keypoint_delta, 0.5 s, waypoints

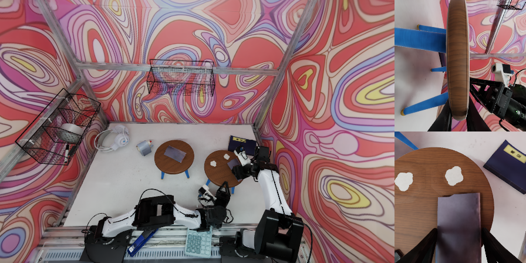R 246 763 427, -25 83 49, 91 3 42, 68. L 170 790 348, 34 1 94, 2 -100 1, 20. Camera 915, 3 74 67, 100 -4 0

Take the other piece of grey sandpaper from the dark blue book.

R500504499486500496512497510 L500499500499510501499490501
